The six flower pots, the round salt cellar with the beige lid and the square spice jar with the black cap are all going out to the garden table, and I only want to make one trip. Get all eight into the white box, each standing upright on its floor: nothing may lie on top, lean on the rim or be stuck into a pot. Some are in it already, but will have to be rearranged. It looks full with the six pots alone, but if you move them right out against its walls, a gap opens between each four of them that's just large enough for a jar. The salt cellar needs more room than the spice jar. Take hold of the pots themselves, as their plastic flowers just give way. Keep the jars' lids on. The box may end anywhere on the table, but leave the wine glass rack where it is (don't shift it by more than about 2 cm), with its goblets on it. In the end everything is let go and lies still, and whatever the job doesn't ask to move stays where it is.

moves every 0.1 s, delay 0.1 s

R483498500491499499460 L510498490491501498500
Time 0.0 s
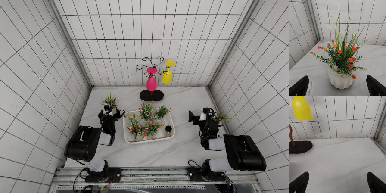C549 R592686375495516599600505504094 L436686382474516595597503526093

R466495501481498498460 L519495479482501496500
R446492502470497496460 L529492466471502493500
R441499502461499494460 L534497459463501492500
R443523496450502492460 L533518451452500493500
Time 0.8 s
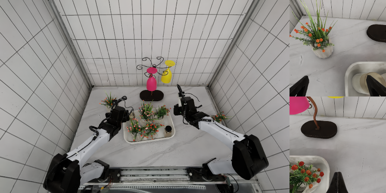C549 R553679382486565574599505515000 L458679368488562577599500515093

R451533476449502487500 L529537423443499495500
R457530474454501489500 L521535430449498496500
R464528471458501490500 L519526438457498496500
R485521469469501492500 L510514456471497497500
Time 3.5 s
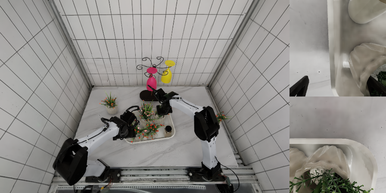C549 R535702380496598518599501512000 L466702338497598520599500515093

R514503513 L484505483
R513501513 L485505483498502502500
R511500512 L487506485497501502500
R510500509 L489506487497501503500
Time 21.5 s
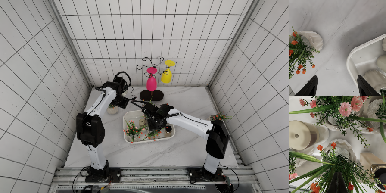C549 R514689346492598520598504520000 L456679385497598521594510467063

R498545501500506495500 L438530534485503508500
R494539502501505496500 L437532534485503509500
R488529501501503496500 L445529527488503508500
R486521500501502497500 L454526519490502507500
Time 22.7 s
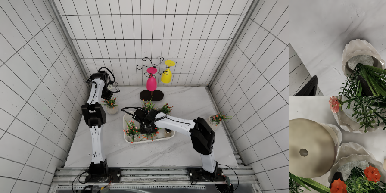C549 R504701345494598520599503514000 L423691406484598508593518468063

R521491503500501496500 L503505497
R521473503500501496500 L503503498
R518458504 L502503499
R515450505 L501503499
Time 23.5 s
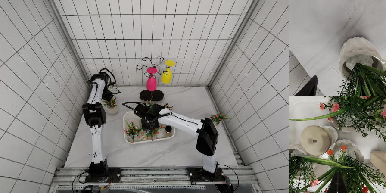C549 R508689345495598519599502514000 L424692405484598506592517466063

R511498502
R509498503
R507497503
R505497502
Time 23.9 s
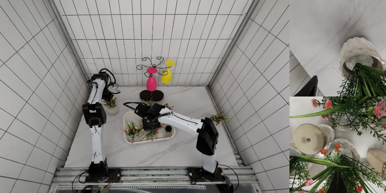C549 R509689345497598518599500514000 L424692405484598506592517466063

R503497501
R501497501
hold
hold
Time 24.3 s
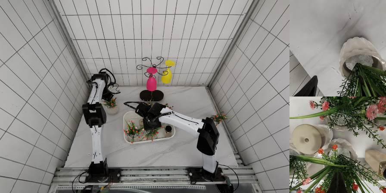C549 R510688346498598519599500515000 L424692405484598506592517466063

hold
hold
R517496499502498501540 L501509500499500500495
R535491498504495501540 L501519500499499500495
R561492496506491502540 L501527499498499500490
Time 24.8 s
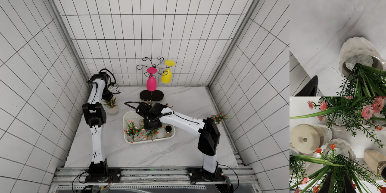C549 R515687345498598519599499516039 L424695404484599504592516466059

R572494499508488503540 L500526502500499500490
R565500500508487503532 L499516507503499500490
R550503502508486502513 L499512508505499501490
R521505504506488502500 L499503507505499501490
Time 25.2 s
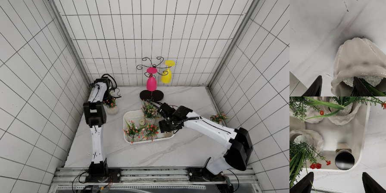C549 R539684343495597525598499521078 L424704403485599500592515465046

R500500500500500500500 L500500500500500500500
R500500500500500500500 L500500500500500500504
L499500499500500500505
R501504499
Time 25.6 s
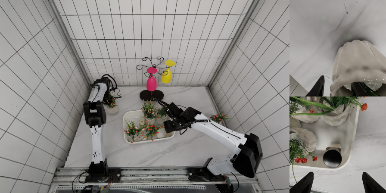C549 R543683343494596528597499525078 L425705404485599501593514465041

R500505498
R500506498
R500506499
R499504500
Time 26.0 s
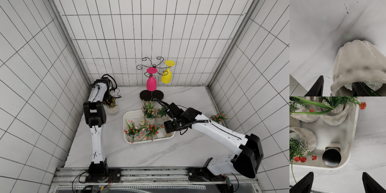C549 R544683342494596528597499525078 L425705404485599501593514465043

R498503500
R498502501
R498502500
R499501500
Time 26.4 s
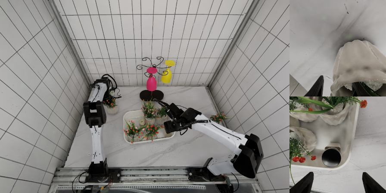C549 R544684342494596528597499525078 L425705404485599501593514465043

R499501500
hold
L499497501501500501495
L499494503502499501495
L498494503502499501490
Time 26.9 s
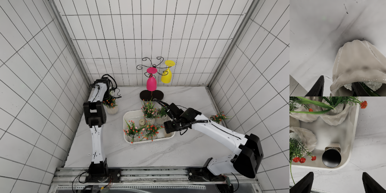C549 R544684343494596528597499525078 L425705404486599501593514465038

L498494503502499501490
L498494503502500501490
L499494503502500501490
L499494503502500501490
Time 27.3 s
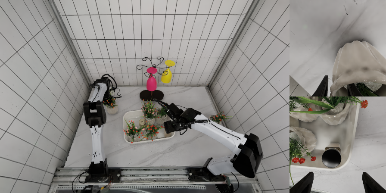C549 R544684343494596528597499525078 L425705404486599501593514465023

L498494503502500501490
L498494503502500501490
L499494502502500501492
L500481502504500500493
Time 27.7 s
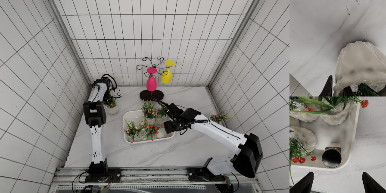C549 R544684343494596528597499525078 L424705404484599502592515465013

L500468501505500500494
L500446502508500501495
L500426502511500501495
L510417493512500501505
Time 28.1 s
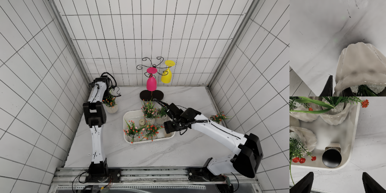C549 R544684342494596527597499525078 L424699406484599505592517466012

L521417481511500501500
L542440462503500499500
L558459454499500498500
L566479448494500498500
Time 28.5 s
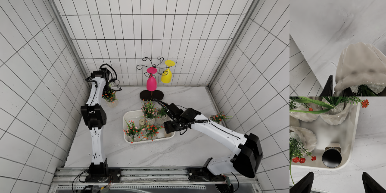C549 R544684342494596527597499525078 L434677400484598514592520465012

L566491448492499499500
L562496450493497500500
L560495451495496500500
L551498456498495500500
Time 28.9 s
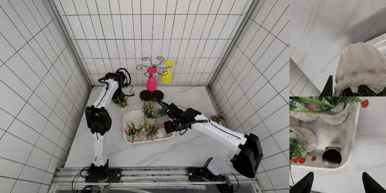C549 R544684342494596527597499525078 L455678386485599505590516459012

L543502461501494500500
L523500475502494500500
L509496489504494499500
L499492500505494499500
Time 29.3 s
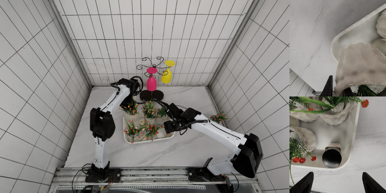C549 R544684342494596527597499525078 L470680374483599501589516457012

L496492500504495499500
L496491498503496499500
L495491498503497499500
L496492498502498500500
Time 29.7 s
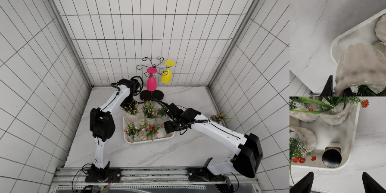C549 R544684342494596527597499525078 L470680374484599503591516461012

L497494499
hold
hold
hold
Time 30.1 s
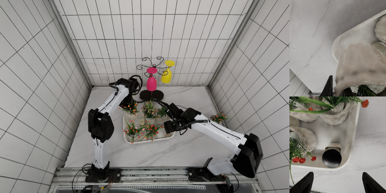C549 R544684342494596527597499525078 L469678374485599504591516463012

L499503500500500501490
L500506500
L500509500
L500511500
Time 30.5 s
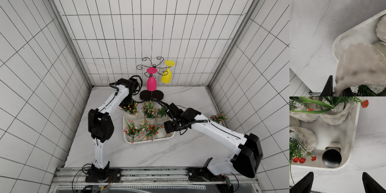C549 R544684342494596528597499525078 L469679374484599504591516463012

L501510501
L502509503
L502507504
L502507503
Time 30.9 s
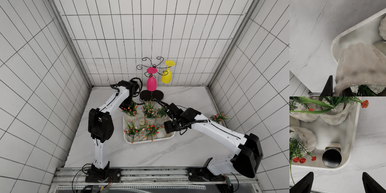C549 R544684342494596528597499525078 L469683373483599502591517462012

L502508503
L501508502
L502508503
L502508503
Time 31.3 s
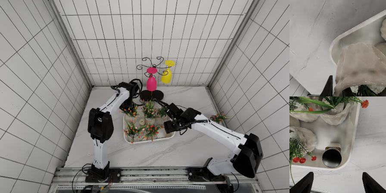C549 R544684342494596528597499525078 L468686373483599502591517462012

L502508503
L501508503
L501508503
L501508503
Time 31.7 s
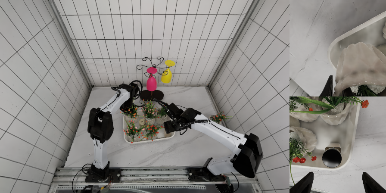C549 R544684342494596528597499525078 L469689373483599502591517462012

L501508503
L501508503
L501508503
L501509503
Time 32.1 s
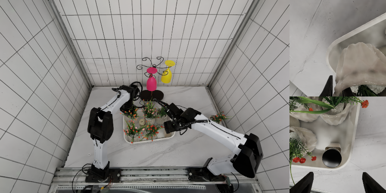C549 R544684342494596528597499525078 L469692373483599503591517462012

L501507502
L501507503
L501507503
L501508503
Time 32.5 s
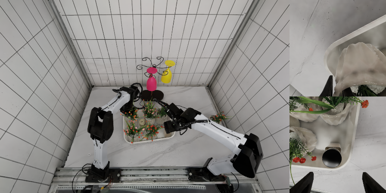C549 R544684342494596528597499525078 L469694373483599503591517462012

L501509502
L501509502
L501509503
L501509503
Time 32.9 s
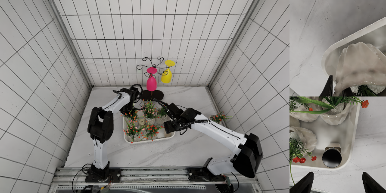C549 R544684342494596528597499525078 L469697373483599503591517462012

L501509503
L501510502
L501510502
L501511503
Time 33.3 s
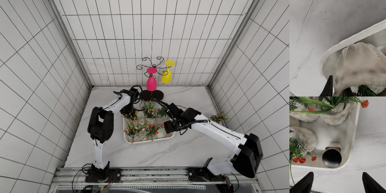C549 R544684342494596528597499525078 L469700373483599503591517463012

L501511503
L501512502
L500513502
L500514502
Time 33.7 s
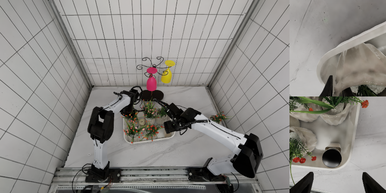C549 R544684342494596528597499525078 L469702373484599504591517463012

L500514502
L501515502
L500515502
L500516502
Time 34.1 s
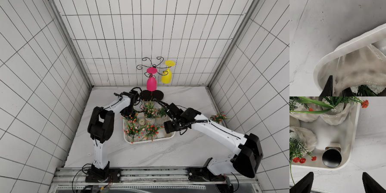C549 R544684342494596528597499525078 L469704373484599505591517463012

L500518501
L500500500
L500500500500500500490
hold
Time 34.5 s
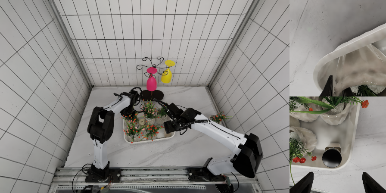C549 R544684343494596528597499525078 L469704373484599505591517463012

hold
R493511501500497501495 L501501501500500500514
R486521502500493501495 L501501501500500500513
R486531505500493501490 L500486501500500500511
R489538505500494500490 L500472501
R492534505500496501490 L500457500
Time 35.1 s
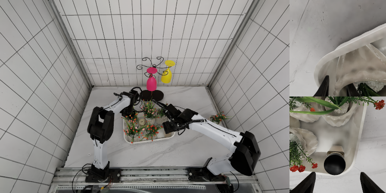C549 R541691344493596527596499528067 L469701374484599506591517463024

R493528505501497501490 L498450497500500500500
R495517504501498502490 L478454478504501495500
R497509502501498501490 L459460461508502490500
R498505500501499501490 L443467447512503484500
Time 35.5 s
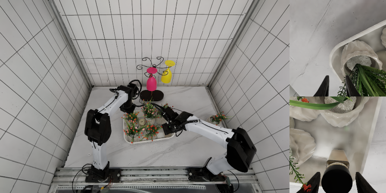C549 R540696346492596527596500529053 L463686370488599511593515466024

R500505499500499500490 L443469452518505480500
R501505498500499500490 L458479465519508481500
R501506498499499500490 L471487475516511483500
R499495499499497500490 L492498492509512488500
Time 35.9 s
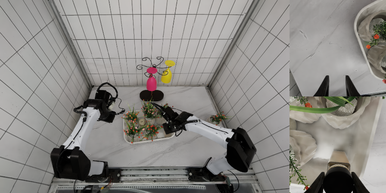C549 R539696346491596528596500529041 L442674354501596528596507474024

R498485501499495500490 L505504502504512492500
R492485505499490500495 L512508507501511495500
R486486510500486500495 L511509507500509496500
R483491515501483500495 L509509506500507497500
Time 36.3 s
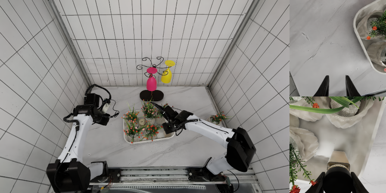C549 R538694346490596526593500537040 L440672351509594534595503468024

R483494515501481500505 L508509506499506497500
R482494516501481501500 L507508505499504498500
R481492517502480502500 L504505504
R479491517502480503500 L503502502
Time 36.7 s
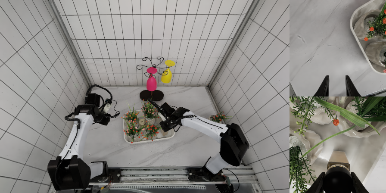C549 R534695350488597522586499550040 L441674352512594533594501465024

R479491517502480503500
R478491518502480503500
R478492518502480503500
R479492517502480503500
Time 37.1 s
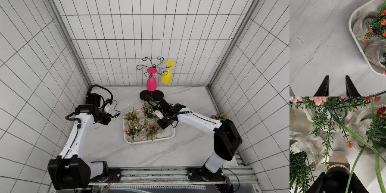C549 R529695355483597520576500565040 L442674353513593533593500464024

R480492515501480502500
R481492514501480502500
R481492514501480502500
R487493509501485503500
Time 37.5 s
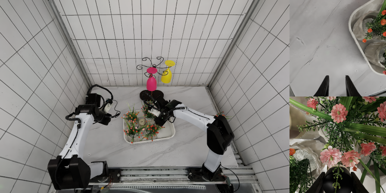C549 R523695360480596517563500578040 L442674353513593533593500464024

R492493505500491503500
R495493502500495502500
R495493502500497502500
R495492503501498503500
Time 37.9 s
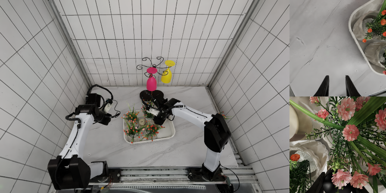C549 R522695361478597514555500583040 L442674353513593533593500464024

R495492503501498503500
R496493502
R497494502
R499497501
